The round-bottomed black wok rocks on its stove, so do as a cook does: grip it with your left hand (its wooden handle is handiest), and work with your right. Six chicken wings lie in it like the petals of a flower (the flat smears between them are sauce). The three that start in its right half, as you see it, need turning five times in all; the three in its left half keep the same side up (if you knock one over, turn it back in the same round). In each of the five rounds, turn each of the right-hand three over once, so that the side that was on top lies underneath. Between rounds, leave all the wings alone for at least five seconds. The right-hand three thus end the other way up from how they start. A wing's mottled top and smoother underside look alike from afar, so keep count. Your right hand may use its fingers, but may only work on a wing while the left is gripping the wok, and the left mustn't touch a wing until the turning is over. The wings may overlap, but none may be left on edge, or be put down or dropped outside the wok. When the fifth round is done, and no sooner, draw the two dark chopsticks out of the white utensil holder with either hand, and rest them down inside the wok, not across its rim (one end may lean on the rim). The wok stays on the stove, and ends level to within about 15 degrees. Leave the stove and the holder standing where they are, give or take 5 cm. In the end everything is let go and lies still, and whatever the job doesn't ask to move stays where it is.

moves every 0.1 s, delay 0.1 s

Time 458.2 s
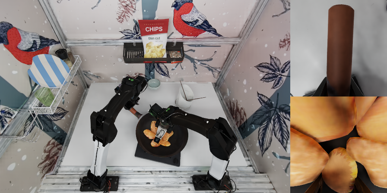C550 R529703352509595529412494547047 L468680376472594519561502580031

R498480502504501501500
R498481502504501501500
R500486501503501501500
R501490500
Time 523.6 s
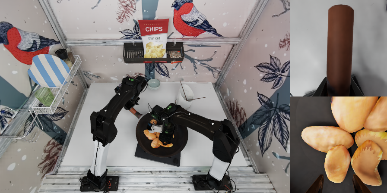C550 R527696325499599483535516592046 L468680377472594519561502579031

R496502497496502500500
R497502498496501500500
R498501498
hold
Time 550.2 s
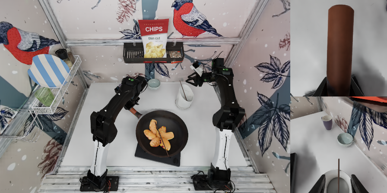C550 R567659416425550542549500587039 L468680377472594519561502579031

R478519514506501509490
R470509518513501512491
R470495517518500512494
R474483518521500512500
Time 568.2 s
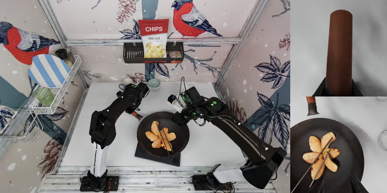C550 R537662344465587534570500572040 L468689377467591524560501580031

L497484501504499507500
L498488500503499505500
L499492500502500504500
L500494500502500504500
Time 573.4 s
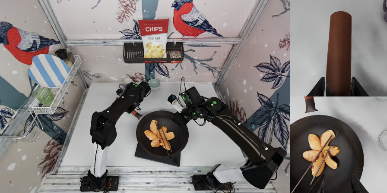C550 R537662344465587534570500572040 L467684377461588528559501580042

hold
hold
hold
hold
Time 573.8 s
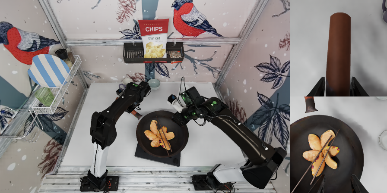C550 R537662344465587534570500572040 L467683377461588528560501580042

L502498499500500500513
L503495498500500500513
L507486495501501499513
L510479492502501499507
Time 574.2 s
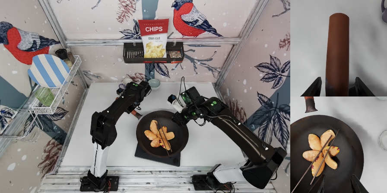C550 R537662344465587534570500572040 L468682377461588528560501580056

L513471489504502498500
L514465487506503497500
L512464486507503497500
L510462486508502496500
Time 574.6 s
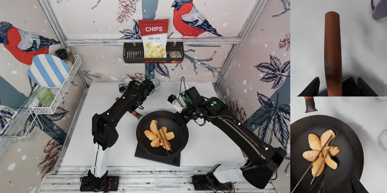C550 R537662344465587534570500572040 L474676375465588533564498577061

L503467490508500497500
L498474493507498497500
L494483496505497498500
L494486498504497499500
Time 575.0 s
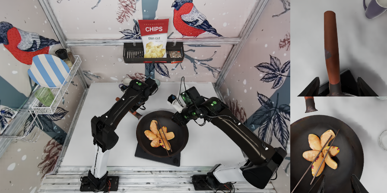C550 R537662344465587534570500572040 L477670372468587536567494574061

L494487498504498499500
L494487499505498499500
L495489499504498499500
L495492500503498500500
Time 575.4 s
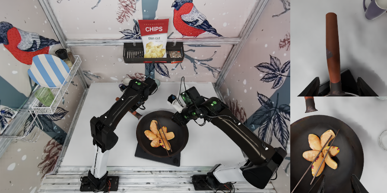C550 R537662344465587534570500572040 L477668372468587537566492575061

L497497501
L498501501
L499502501
L500502501
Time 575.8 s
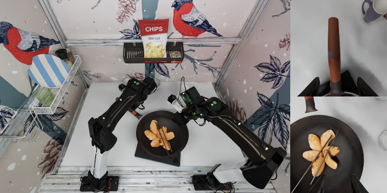C550 R537662344465587534570500572040 L476666372468586539565490575061

L500502500
L501502500
L501502500
L501502501
L500502501
L500502501
L501502501
L501502501
L501502501
L501502501
L501502501
L501502501
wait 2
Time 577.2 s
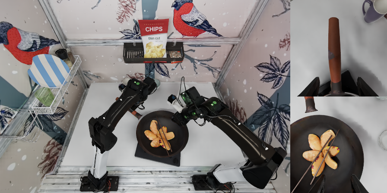C550 R537662344465587534570500572040 L476666372468586539565491576061

hold
hold
hold
hold
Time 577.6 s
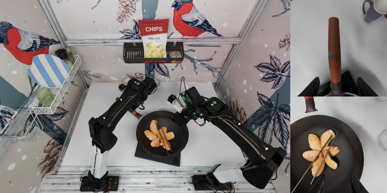C550 R537662344465587534570500572040 L476667372467586539565491576061

done
